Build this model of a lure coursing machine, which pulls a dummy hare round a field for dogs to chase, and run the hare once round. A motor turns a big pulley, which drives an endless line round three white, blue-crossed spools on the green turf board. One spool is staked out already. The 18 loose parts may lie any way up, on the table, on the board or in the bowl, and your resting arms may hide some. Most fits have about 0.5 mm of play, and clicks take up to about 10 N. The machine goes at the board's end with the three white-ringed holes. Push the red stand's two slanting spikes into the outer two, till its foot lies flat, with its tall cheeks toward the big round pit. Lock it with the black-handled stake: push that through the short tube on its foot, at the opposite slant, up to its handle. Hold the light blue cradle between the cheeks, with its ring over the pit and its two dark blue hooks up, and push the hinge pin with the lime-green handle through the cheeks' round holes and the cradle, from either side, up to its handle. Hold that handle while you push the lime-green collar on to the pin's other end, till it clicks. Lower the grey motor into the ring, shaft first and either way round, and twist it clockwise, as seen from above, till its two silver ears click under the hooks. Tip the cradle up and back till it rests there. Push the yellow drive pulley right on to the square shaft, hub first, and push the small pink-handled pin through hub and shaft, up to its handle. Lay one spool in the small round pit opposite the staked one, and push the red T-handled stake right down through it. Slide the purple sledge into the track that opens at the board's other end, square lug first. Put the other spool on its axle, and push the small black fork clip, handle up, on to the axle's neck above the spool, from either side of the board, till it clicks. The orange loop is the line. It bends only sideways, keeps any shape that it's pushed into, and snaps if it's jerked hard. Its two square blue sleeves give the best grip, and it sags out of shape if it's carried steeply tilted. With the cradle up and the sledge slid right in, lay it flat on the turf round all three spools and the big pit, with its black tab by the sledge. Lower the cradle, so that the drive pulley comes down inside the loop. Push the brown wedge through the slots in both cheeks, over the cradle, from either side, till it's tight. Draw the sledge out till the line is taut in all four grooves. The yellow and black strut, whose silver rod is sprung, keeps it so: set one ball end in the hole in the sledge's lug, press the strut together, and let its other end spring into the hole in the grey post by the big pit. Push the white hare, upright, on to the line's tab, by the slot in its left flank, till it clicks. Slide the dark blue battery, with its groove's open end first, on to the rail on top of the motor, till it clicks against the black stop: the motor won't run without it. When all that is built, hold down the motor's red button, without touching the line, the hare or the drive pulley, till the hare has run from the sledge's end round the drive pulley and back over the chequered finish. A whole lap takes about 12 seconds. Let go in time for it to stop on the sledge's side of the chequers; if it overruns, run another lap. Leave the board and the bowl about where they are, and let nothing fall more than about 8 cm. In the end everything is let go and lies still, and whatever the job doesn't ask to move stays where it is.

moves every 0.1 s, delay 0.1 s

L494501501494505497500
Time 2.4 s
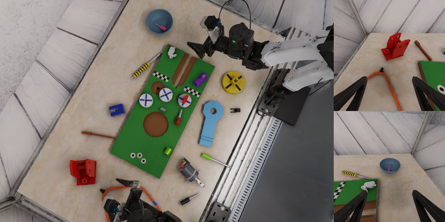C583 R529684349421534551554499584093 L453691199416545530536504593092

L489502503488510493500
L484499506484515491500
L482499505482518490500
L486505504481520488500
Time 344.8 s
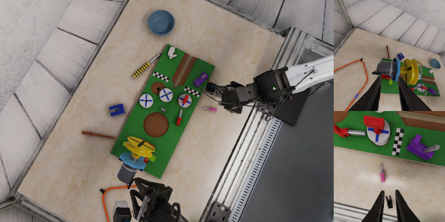C583 R555692285467595503529507595024 L482645217433559544533470590033

R504457522498509515500 L532530512495492485500
R504459522498509515500 L532528512494492486500
R504459522499509516500 L531528512493492487500
R503457522499509517500 L531528511492492489500
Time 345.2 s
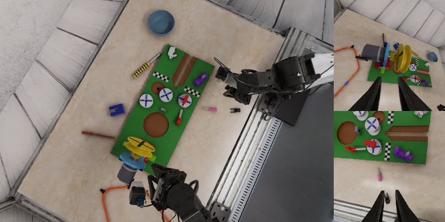C583 R557683291457590504536513592024 L492651224441568543529468590033

R503456522500508517500 L531527510491492490500
R503455522500508517500 L531527509490492491500
R503454522501507518500 L530526509490492493500
R503454521502507518500 L529526508490492494500
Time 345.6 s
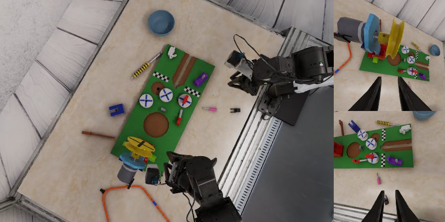C583 R559673299444582510545520587024 L504659234449577539523469592033

R504454521503507518500 L529526508489492495500
R503453520503506518500 L528526508488492497500
R504452521504507519500 L528525508488493498500
R504452521505506519500 L528525507488493500500
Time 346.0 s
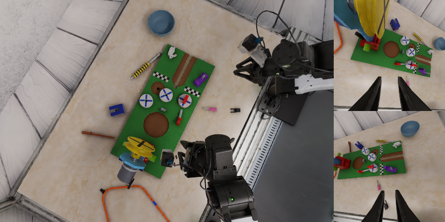C583 R560664305434573517549525583024 L514664241453582534520472594033

R504451519506506519500 L527524506488493502500
R503449518506505520500 L526523506487493503500
R502446518507505521500 L525523506487494504494
R502444519508506522500 L524523506487494506495
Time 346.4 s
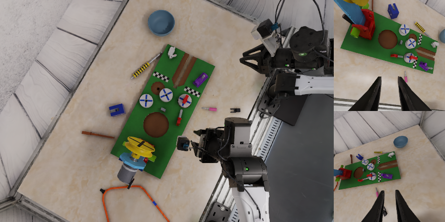C583 R563655314428563528556528578024 L527671250455585527517478596032

R502443518509505522500 L523523504487495507500
R503442518510505522500 L524523505488495508500
R504441518511505522500 L523522504488496509500
R504441516512505521500 L521521504488496510500
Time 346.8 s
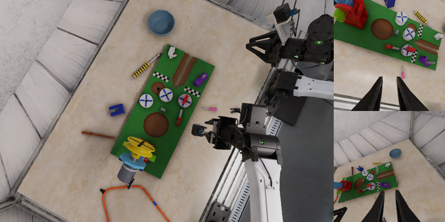C583 R565646322425552540560531573024 L538678258453586522516483597028

R505440515514504520500 L521521505488497512500
R506440516515505520500 L520522505488498513500
R508440516515506520500 L520522504489499514500
R507442513515505519500 L518524504489499514500
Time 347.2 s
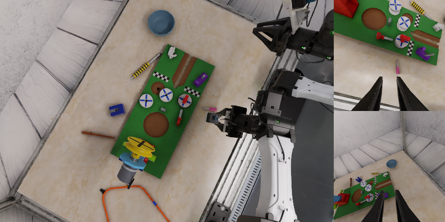C583 R567637329424540552564532569024 L549684267449584520517487598028

R507444511515504517500 L516524504490500514500
R507446509514503516500 L512523504491500514500
R507452504513501514500 L505518497491500513500
R506456501512500512500 L500517494491500513500
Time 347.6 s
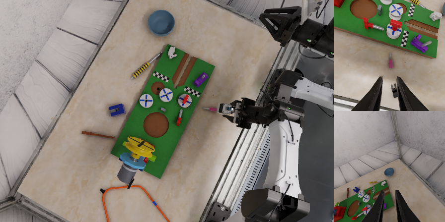C583 R569630334426530560567533567024 L558690273446582520518489598028

R505460499511500511500 L496516493491500512500
R505461499511500510500 L495518493491500512500
R506462498510500510500 L495518492491501512500
R506464498510500509500 L494515489490501511500
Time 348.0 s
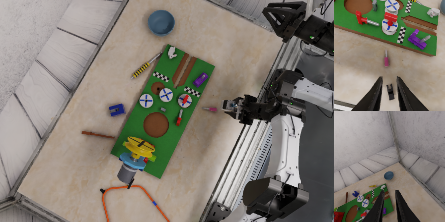C583 R570626336427525563568533566024 L561695277442579520519489598028

R505466496509499508500 L493513489491501511500
R504468495509498508500 L492511489491501510500
R503470494508498508500 L491513488491501510500
R503471494508498507500 L492514489491501510500
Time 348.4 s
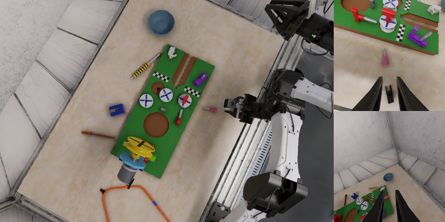C583 R570625337427523565568533565024 L562697278441578520520490598028

R503472493508498507500 L492512488491501510500
R503472494508498507500 L492510488492501509500
R503475494507498506500 L492507487492501509500
R502482495505499505500 L491506487492500508500
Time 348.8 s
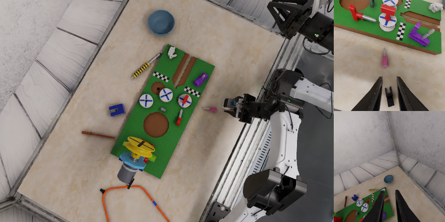C583 R571621337426518565567532567024 L562699279440577520520491598028

R501491497502499502500 L491506486492500508500
L491506486492500508500
L492506486492500508500
R499503500 L494505488493501506500
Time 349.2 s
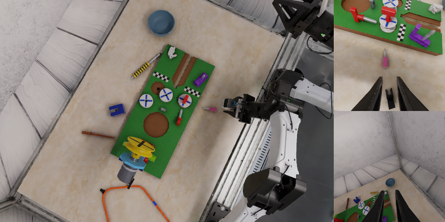C583 R571616336425513565565532569024 L561700278437576518520493598028

R499504500 L495502491494500504500
R500504501 L497500494497500502500
R500504501 L498500496
R500504501
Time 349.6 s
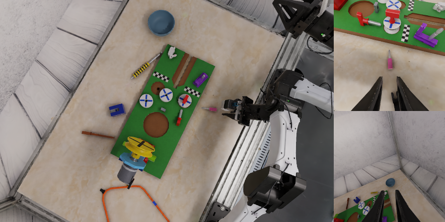C583 R571616336425512565565532569024 L560701276434574515521499598028

R500503501
R500503501
R500502501
hold
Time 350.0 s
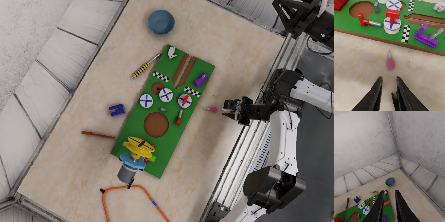C583 R571617336425513565565532569024 L560701275434574515521499598028

hold
hold
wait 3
R489507501499498497500 L496492493494506499500
R478515503498496492500 L492485485488511498500
